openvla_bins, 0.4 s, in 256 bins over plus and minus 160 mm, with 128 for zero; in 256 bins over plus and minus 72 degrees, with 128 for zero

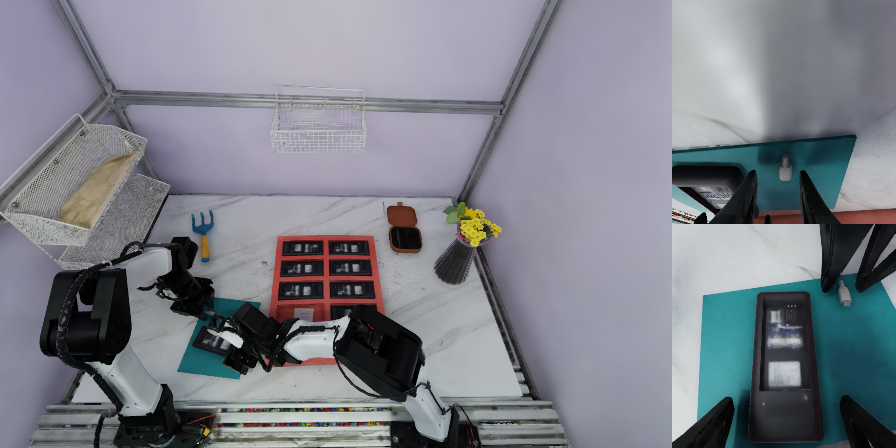R -262 314 820, -69 31 65, 27 -73 63, 80. L -362 244 877, 17 71 68, 26 -70 66, 32. Camera 862, 3 -65 -76

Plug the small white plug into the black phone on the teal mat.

128 131 132 128 128 128 216 128 131 131 128 128 128 87
